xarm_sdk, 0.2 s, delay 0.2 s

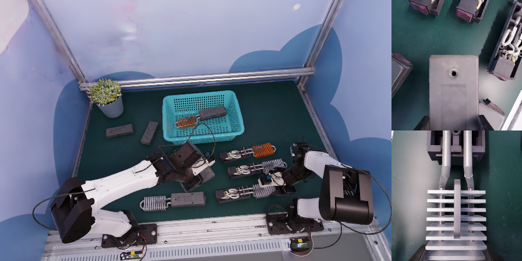R 134 -246 24, -4 52 -85, 99 11 1, 53. L 160 44 119, 21 -41 -89, -88 -47 2, 45. Camera -193 48 936, 57 -1 -82, -7 -100 -3
right.set_servo_cartesian([133.6, -245.5, 23.5, 179.2, -31.5, 96.5])
right.set_gripper_position(494)
left.set_servo_cartesian([160.5, 43.7, 118.6, 179.0, -27.5, -61.2])
left.set_gripper_position(423)

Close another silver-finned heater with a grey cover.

right.set_servo_cartesian([133.6, -245.5, 23.5, 179.0, -31.4, 96.5])
right.set_gripper_position(338)
left.set_servo_cartesian([145.6, -17.5, 128.8, 179.6, -29.7, -70.2])
left.set_gripper_position(277)
